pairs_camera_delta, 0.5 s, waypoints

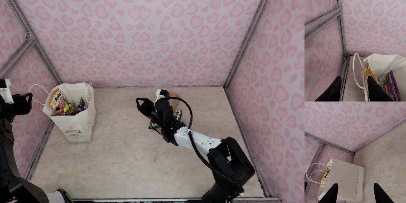R -52 6 827, -60 -47 65, 50 42 76, 56. L -535 -22 713, -6 -56 83, 100 -9 1, 45. Camera 880, -1 -64 -77

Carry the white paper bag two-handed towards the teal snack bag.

R: position x=-163 y=-49 z=-83 rotation rx=-12.3 ry=-30.9 rz=+9.5 grip=-1 | L: position x=+3 y=-5 z=-4 rotation rx=+2.2 ry=+0.1 rz=+2.4 grip=+1
